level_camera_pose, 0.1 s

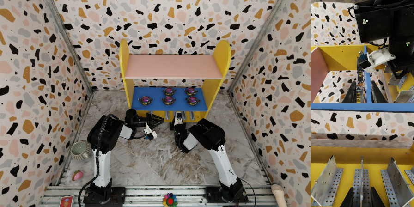R 157 842 574, 1 16 99, 100 -2 0, 26. L 47 727 473, 100 0 10, 0 100 0, 21. Camera 880, 1 77 64, 100 -1 0
R539711393501516599600498500026 L512682368600500510500600500021

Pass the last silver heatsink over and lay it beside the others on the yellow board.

R539709392500514599600499500026 L512682368600500510500600500022
